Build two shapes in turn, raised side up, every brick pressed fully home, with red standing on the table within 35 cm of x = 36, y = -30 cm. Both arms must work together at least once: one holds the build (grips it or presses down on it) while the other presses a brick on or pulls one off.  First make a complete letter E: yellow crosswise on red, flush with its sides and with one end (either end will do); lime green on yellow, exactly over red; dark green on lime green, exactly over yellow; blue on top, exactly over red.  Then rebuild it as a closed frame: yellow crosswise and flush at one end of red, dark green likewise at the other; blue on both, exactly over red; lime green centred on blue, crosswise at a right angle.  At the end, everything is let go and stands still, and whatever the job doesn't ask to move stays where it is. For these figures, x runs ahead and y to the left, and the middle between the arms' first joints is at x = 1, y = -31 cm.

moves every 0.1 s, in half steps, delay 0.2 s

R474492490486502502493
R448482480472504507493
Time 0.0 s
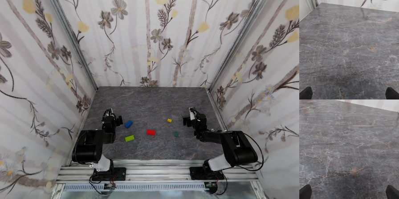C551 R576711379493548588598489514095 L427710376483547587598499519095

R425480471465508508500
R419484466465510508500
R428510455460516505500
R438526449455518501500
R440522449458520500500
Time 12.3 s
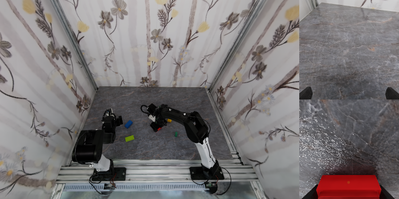C551 R514726356500600500576500565087 L427710376483547587598499519095

R498406504
R502408501
R517432501501516498500
R527448504501532498500
R545458521502546501500
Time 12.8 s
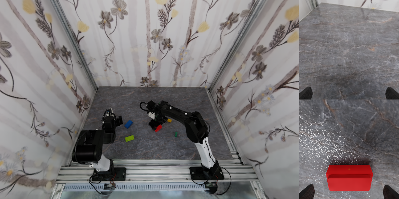C551 R513718357501600500576500565087 L427710376483547587598499519095

R560462537504554502500
R571464547505558503500
R573466546507556503500
R552466527507540503500
R540468523507540503500
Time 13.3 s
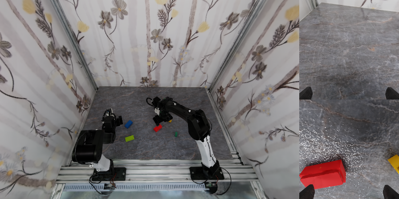C551 R525717364502600497592499538087 L427710376483547587598499519095

R532470526509540504500
R525470523509534504500
R524474520509538504500
R524476520510540502500
R519478516510536502500
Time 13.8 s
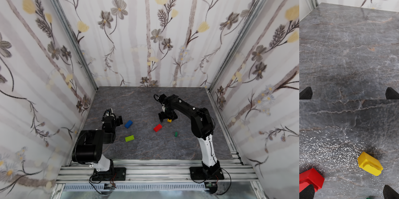C551 R533717369502600497598498517087 L427710376483547587598499519095

R515478516510538502500
R514478513508540502500
R512476512508540502500
R508482511508540502500
R506488510508540502500
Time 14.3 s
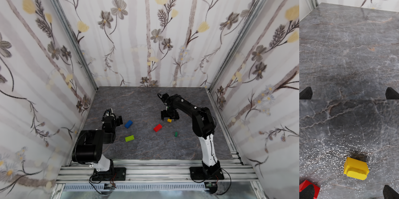C551 R536719371502600497600498495087 L427710376483547587598499519095

R506492507508540502500
R504490506508530502500
R502484505508520502500
R501480507508512502500
R502478505506508501500
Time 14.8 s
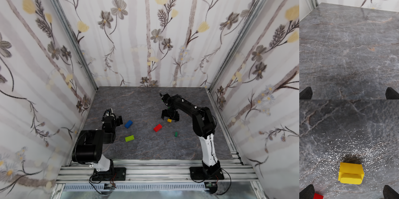C551 R536720372502600497597498477087 L427710376483547587598499519095

R502478505506506501500
R503478504506506501500
R503478504506504501500
R503478504506502501500
R502482505
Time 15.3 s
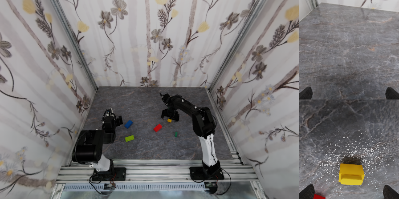C551 R536720372501600498597498474087 L427710376483547587598499519095

R503490504
hold
hold
hold
hold
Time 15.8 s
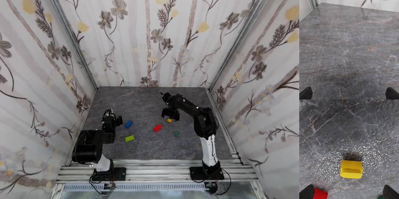C551 R536717373501600501596499474087 L427710376483547587598499519095

hold
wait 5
R503514504500508500468
R506524507500512500468
R506532510497516501483
R506534512498516499500
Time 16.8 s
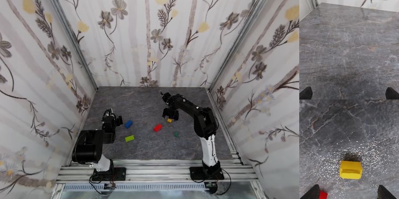C551 R537718373501600501596499472056 L427710376483547587598499519095

R502534510498514499500
R498538504498510499500
R498542499496506500500
R499544497496504498500
R498544499
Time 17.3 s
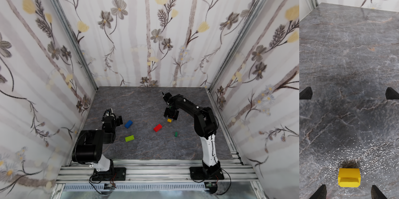C551 R538720375500600502594500465056 L427710376483547587598499519095

R498538499
R498534499
R498530499
R499528497
R500528496495500497500
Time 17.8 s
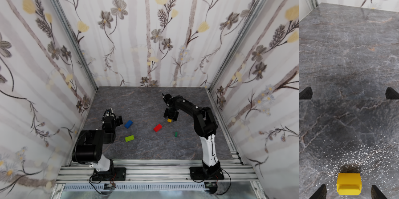C551 R538722375500600503593501464056 L427710376483547587598499519095

R500528496495500497500
R500524496495500497500
R502514496
hold
hold
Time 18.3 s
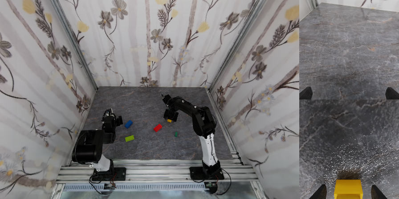C551 R538726374502600500593499464056 L427710376483547587598499519095

hold
R498498499499500502464
R498498499499500502464
R498498499499500502480
R498498499499500502490
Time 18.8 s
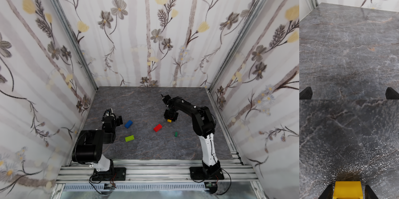C551 R538726374501600500593499464031 L427710376483547587598499519095

R498498499499500502490
R498498499500500500490
R498472499
R500448500
R499438502
R498436504
R477440483502512501490
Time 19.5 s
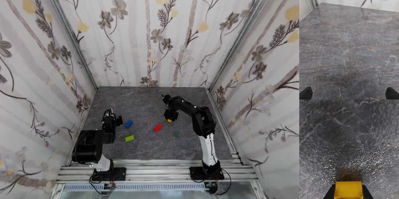C551 R538723375502600499593498464031 L427710376483547587598499519095

R457440464502522501490
R439444451504528502490
R420442444505528503490
R421444447507530503490
R426448450507532503490
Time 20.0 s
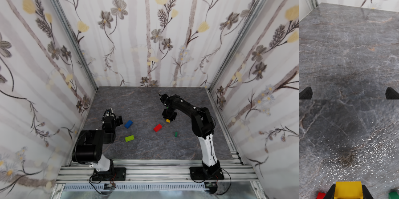C551 R531719368503600497589496455031 L427710376483547587598499519095

R430452451507534503490
R436452457506532505490
R439454460506536505490
R445458463506540505490
R455466470507542503490
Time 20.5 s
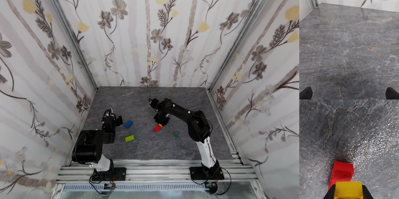C551 R517716358503600497581496441031 L427710376483547587598499519095

R464476474505542503490
R476492484504532502490
R486502496505522503490
R491508500505512503490
R494514499504506502490
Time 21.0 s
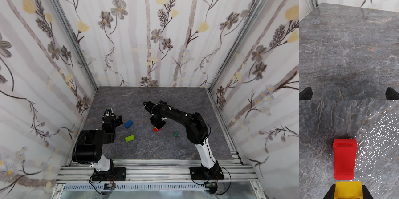C551 R510715354503600498567497426031 L427710376483547587598499519095

R494512499
R494512499
R495512497
R495510497
R495508497
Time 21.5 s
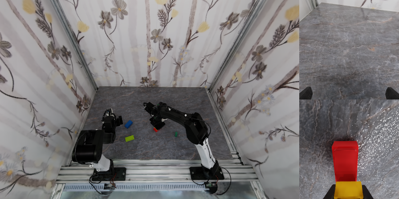C551 R510718354502600499565498424031 L427710376483547587598499519095

R495508497
R497510496
R497510496
R498508495
R498506495
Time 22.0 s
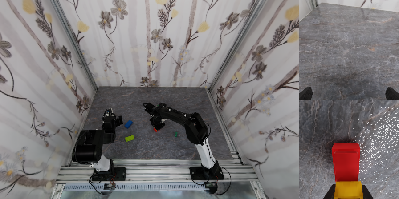C551 R510720354501600500564499424031 L427710376483547587598499519095

R498506495
R498506495
R498506495
R498506495
R498504495
R498504495
R498504495
R498504495
R498504495
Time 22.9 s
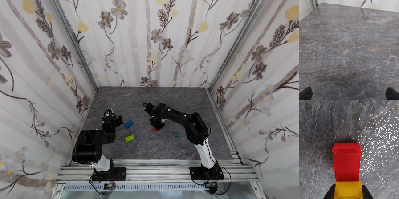C551 R510720354502600500565499424031 L427710376483547587598499519095

R498504495
R498504495
R496506500498488499490
R496510505497476501490
R494508504497476501490
R494508504498480499490
R495508502498502499490
R495508502498522499490
R494508499498530499490
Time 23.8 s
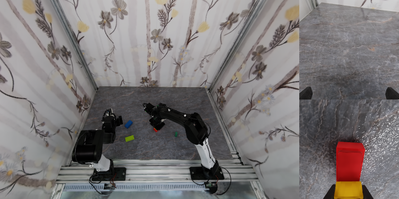C551 R510720354502600501570499429031 L427710376483547587598499519095

R495508497498532499490
R493508497498522499490
R493508497498512499490
R494508495498488499490
R492508494498470499490
